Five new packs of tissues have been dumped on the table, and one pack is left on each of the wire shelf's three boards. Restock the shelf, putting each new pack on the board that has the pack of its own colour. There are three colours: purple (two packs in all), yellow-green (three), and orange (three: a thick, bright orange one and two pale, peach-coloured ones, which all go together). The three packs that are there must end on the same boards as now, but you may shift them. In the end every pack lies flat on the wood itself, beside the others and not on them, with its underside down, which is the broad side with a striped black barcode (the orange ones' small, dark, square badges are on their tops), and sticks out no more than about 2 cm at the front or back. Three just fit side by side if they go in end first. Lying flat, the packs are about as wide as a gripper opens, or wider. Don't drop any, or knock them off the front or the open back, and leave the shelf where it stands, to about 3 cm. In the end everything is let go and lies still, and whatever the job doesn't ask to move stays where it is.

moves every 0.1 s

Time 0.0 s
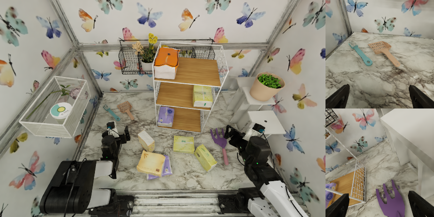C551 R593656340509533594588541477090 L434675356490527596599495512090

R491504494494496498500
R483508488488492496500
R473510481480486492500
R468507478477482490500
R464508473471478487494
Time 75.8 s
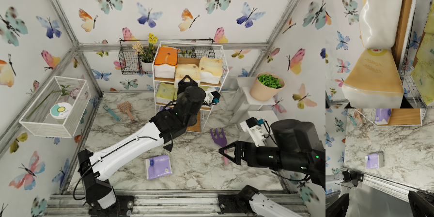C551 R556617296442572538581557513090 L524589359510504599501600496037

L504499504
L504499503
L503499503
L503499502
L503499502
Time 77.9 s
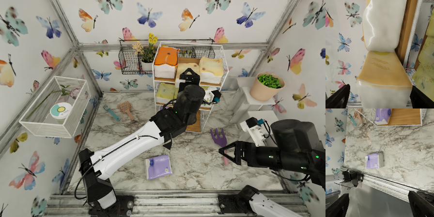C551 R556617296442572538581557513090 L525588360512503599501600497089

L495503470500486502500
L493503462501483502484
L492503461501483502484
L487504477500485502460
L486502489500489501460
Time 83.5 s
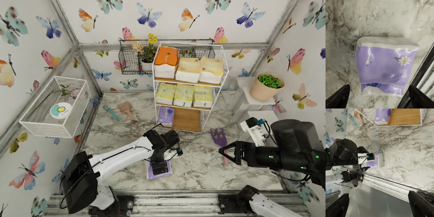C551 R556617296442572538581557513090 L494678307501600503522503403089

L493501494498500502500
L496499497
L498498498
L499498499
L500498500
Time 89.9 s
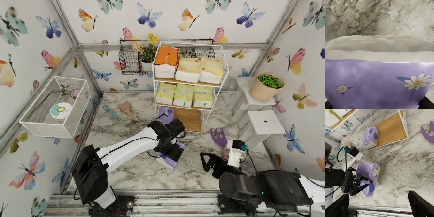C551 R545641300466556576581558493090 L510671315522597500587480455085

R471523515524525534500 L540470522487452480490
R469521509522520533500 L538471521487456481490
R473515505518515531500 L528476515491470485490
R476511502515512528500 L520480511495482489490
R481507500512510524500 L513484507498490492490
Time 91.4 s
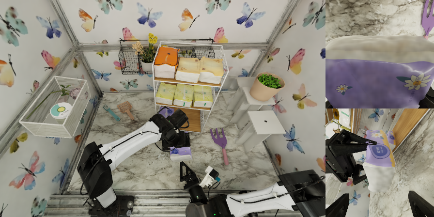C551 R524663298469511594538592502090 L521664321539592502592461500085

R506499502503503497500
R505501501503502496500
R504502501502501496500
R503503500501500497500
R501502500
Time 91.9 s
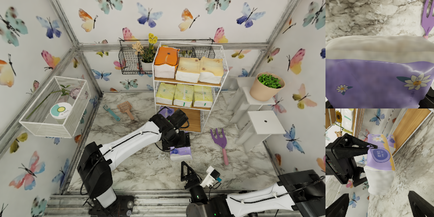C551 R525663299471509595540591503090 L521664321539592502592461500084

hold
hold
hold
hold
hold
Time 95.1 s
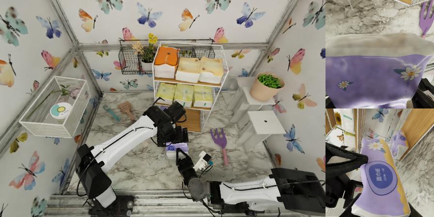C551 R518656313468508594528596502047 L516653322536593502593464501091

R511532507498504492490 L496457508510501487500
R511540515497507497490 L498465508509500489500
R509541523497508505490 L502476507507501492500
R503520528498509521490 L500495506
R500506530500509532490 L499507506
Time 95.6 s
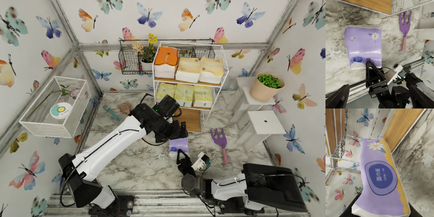C551 R523675320477516596537593493047 L515641322548587510588453496090

R500503530502509536490 L498509506
R502501528503508535490 L498509506
R503499527505507535490 L499508505
R500487518505505530490 L499506503
R496480510506503524490 L500503501
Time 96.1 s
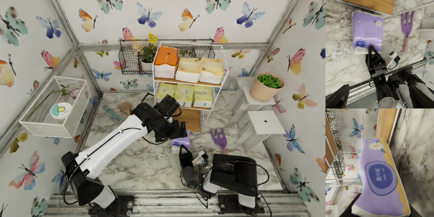C551 R527684330484514598514598488047 L515643324546588509589454496090

R493474505506501519490
R493477503505501515490
R494481503504501512490
R495483503504501510490
R496484503504501509490
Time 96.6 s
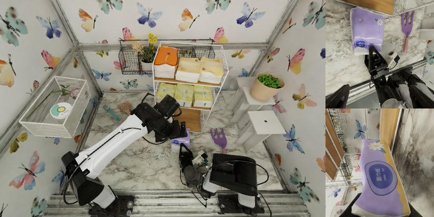C551 R525681330483510598504600491047 L515643324546588509589454496090

R498487502503501507490
R499492501502501504490
R500496500
R501498500
hold
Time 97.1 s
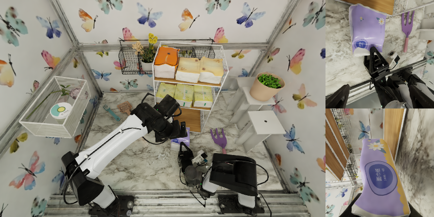C551 R525678331483506598498600493047 L515643324546588509589454496090

hold
hold
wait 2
R504503504500499499490
R507505509500497499490
R509506516499496499490
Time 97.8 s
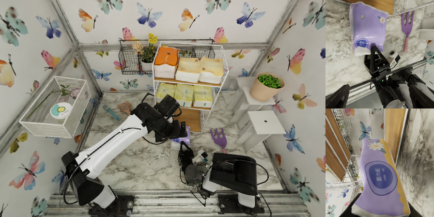C551 R526678332483505598497600494047 L515643324546588509589454496090

R511509521497496499490
R507509526494496499490
R503507529492495499490
R500505533490495500490
R498501535490494502490
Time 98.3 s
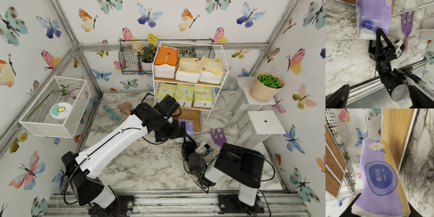C551 R531678345485511598497599488047 L515643324546588509589454496090

R497505535490494501490
R498511533489494500490
R496514527491494500490
R495513522493495501490
R494511514496495501490
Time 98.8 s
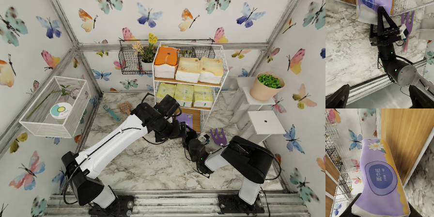C551 R533679358483519597496598481047 L515643324546588509589454496090

R495512510497496501490
R496512505497497500540
R497509503498497501540
R496505503499498501532
R497506502498498501505
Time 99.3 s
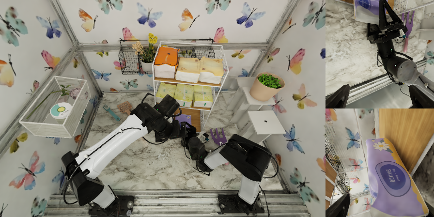C551 R532680359481520596497598479088 L515643324546588509589454496090

R498506502
R498507502
R499507501
R499506500
R500517500
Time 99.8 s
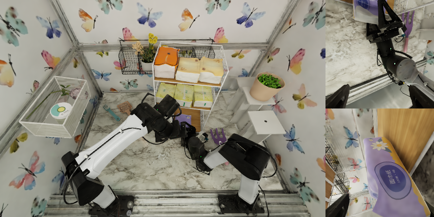C551 R531682360480521596496597478089 L515643324546588509589454496090

R500528500
R500524499
R500511497
R501514481497500498500
R499514468496500497500
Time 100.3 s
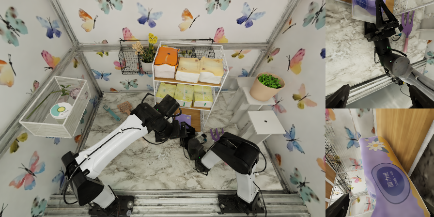C551 R531684360480516597493598482089 L515643324546588509589454496090

R499514461495500497500
R499513459494500496500
R504514471494501495460
R507514482495502495460
R508508491497503496460
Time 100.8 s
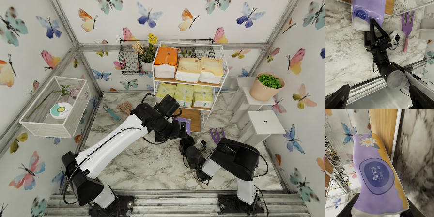C551 R528686350478519596494598479052 L515643324546588509589454496090

R507504494498502497463
R507504494498502497466
R506504494498502497466
R506504495498502498466
R501504505
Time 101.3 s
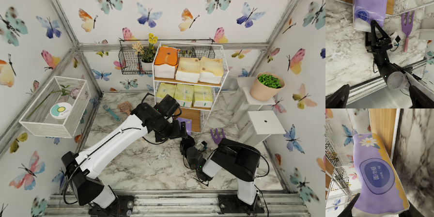C551 R529686349480519596495598479050 L515643324546588509589454496090

R495505516
R497504530
R498505540
R502505540
R500506534499497497490
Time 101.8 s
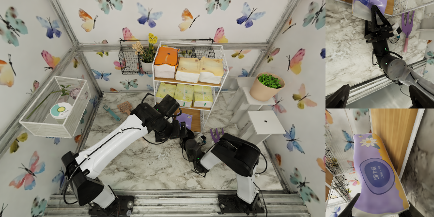C551 R531685360484520597493597479050 L515643324546588509589454496090

R496507520499495497490
R493507511500495497490
R493507505500495498490
R493506504500496498490
R494506504500496498490
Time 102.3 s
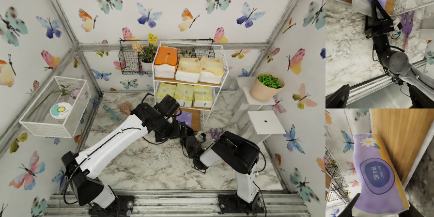C551 R531685363483520597494597478050 L515643324546588509589454496090

R494505504500496498490
R495505503500496498490
R497505501499497498490
R498505499
R498504499
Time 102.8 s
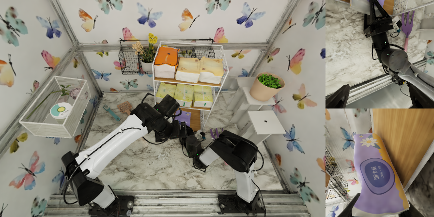C551 R530686364481519596495598479050 L515643324546588509589454496090

R499504499
R500504499
R500504499
R500504499
R501504499
R501503499
R501503499
R501503499
R501503499
R501503499
R501501495
R501498492
R502496488
R502493485
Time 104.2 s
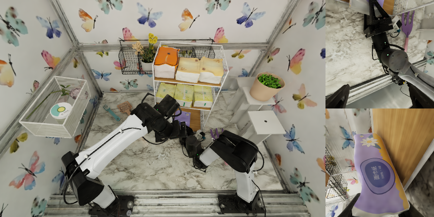C551 R529686364480520596496598479050 L515643324546588509589454496090

R502494486499501500540
R502495490499501501540
R502495494500501501532
R500500500500500500500
R500500500
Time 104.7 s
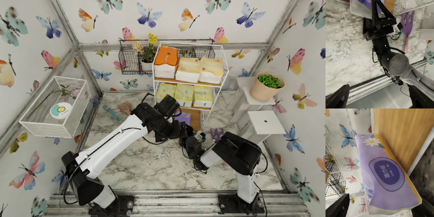C551 R529685362480521596499598478088 L515643324546588509589454496090

hold
hold
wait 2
R501501497501500499500
R501502495501500497500
R502504496502501497500
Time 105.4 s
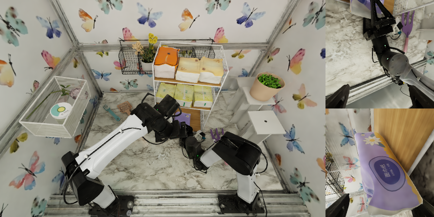C551 R529685362479522595501598478089 L515643324546588509589454496090

R503506496501501497500
R503507496
R503509496
R504509496
R504509496
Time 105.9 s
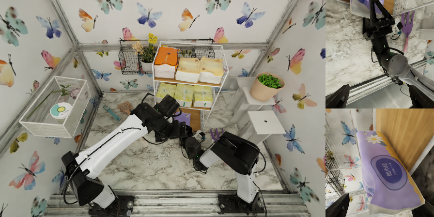C551 R528685362479520596503598480089 L515643324546588509589454496090

R504510495
R504510495
R504510495
R504510495
R504510495
R504510495
R504510495
R504510495
R504510495
R504510495
R504510495
R504510491
R504509486
R504508482
R504508479
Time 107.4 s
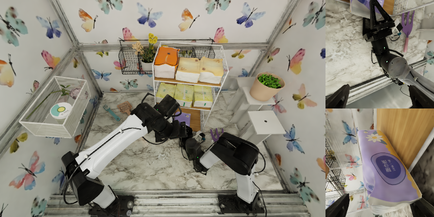C551 R528685360479519596502598482089 L515643324546588509589454496090

R504506478
R504504478
R504503477498502500500
R504500478498503500500
R505500483498503501500
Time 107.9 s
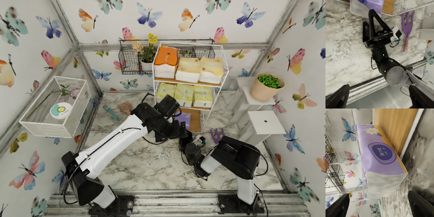C551 R527685353478520595504598480089 L515643324546588509589454496090

R506500489499503501500
R507500494499503501500
R507500495499503501500
R507500495499503501500
R506500495500503501500
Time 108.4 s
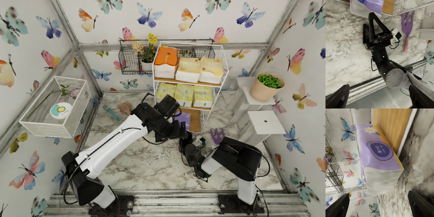C551 R527685352478521595504598479089 L515643324546588509589454496090

R506500496500503501500
R504500498
R503500498
R502500498
R502500499
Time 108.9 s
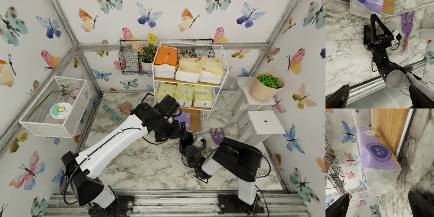C551 R528685351480521596503598479089 L515643324546588509589454496090

hold
hold
R501500500500500500460
R500500500500500500460
R497493502502500502460
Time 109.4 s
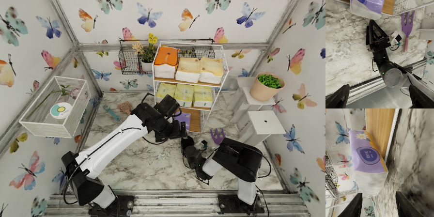C551 R530689350481526595508596475045 L515643324546588509589454496090

R493485506505500505465
R493484506505500506475
R493484506505500505492
R494486505504500505500
R497491503503500503500
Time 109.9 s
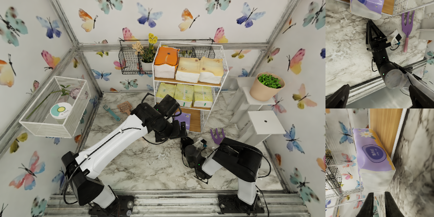C551 R529687351481523595504597478016 L515643324546588509589454496090

R499495501
R501498509
R502500517
R503502524
R505506526
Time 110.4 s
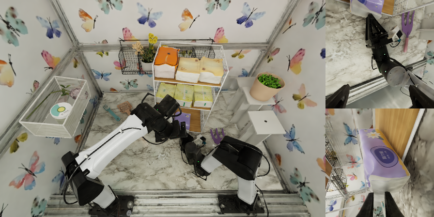C551 R528684356481519596500598480016 L515643324546588509589454496090

R505510524498498497500
R503510522498498496500
R503510519498498496500
R502510516498498496500
R502511510497498496500
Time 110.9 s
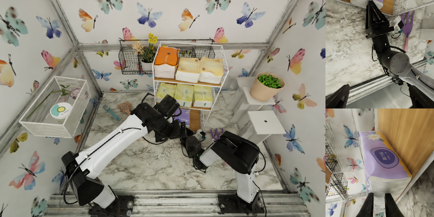C551 R529684364481518597499598482016 L515643324546588509589454496090

R502511505497498496500
R502511502497498496500
R503511501497498496500
R503511501497499496500
R504511501497499496500
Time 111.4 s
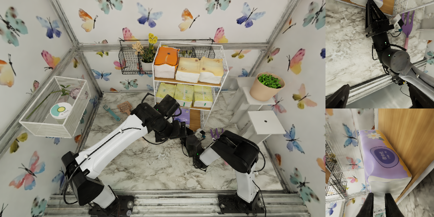C551 R529684365480519596500598481016 L515643324546588509589454496090

R503510501497500496500
R502508500498500497500
R501504500
hold
hold
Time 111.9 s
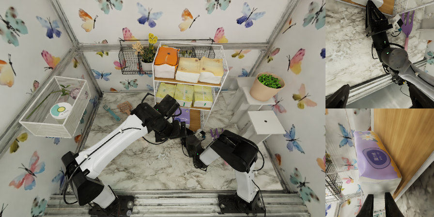C551 R530687365480522596504598479016 L515643324546588509589454496090

hold
R497491480
R494482460
R496479457500500499519
R496473466501500499519
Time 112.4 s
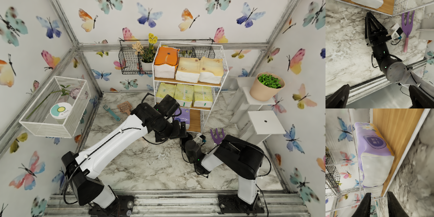C551 R527684355477523595508597478029 L515643324546588509589454496090

R504478488501502497538
R510489498500502493528
R511495502499501489540
R509494503499500488528
R506491503500500492515
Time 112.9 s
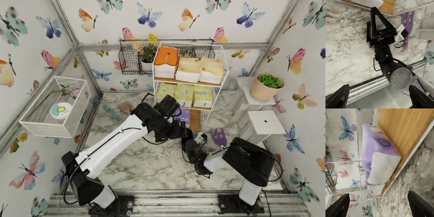C551 R529682354480526594517596477089 L515643324546588509589454496090

R502488502501499496500
R499488501
R499489500
R498487500502500502500
R498486500503500503500
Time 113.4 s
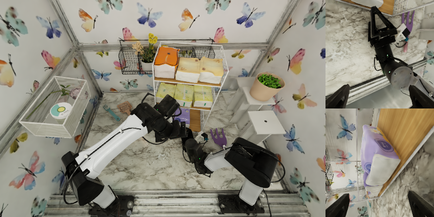C551 R530682354481528594521595476089 L515643324546588509589454496090

R498487501503500503500
R499492500
R499496500
R499497500
R500497501
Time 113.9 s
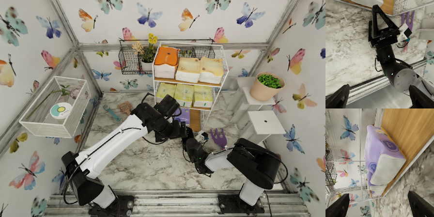C551 R529680355480526594520595478089 L515643324546588509589454496090

R500498501
hold
hold
hold
hold
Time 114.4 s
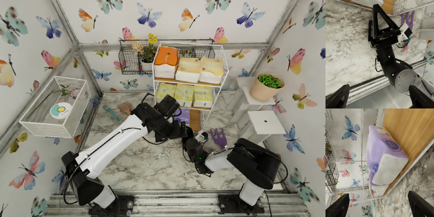C551 R529679355480525595519596479089 L515643324546588509589454496090

hold
hold
hold
hold
hold
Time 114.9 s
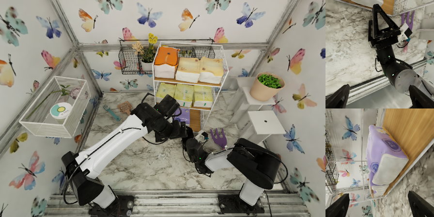C551 R529679355480525595519596479089 L515643324546588509589454496090

hold
hold
hold
hold
hold
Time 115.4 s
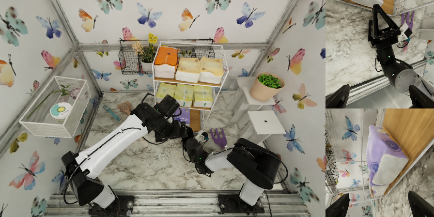C551 R529679355480525595519596479089 L515643324546588509589454496090

done
